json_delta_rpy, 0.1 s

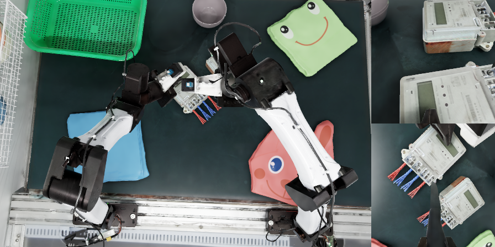R 374 -23 220, 21 18 -96, 98 4 22, 18. L 429 97 63, 49 -67 -56, -82 -58 -2, 0. Camera 175 59 940, 13 1 -99, 4 -100 0

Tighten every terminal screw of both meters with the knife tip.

{"right": {"position": {"x": 0.2, "y": 0.4, "z": -1.4}, "rotation": {"roll": 0.0, "pitch": 0.2, "yaw": 0.1}, "grip": 0.00}, "left": {"position": {"x": -0.4, "y": 0.0, "z": 0.0}}}
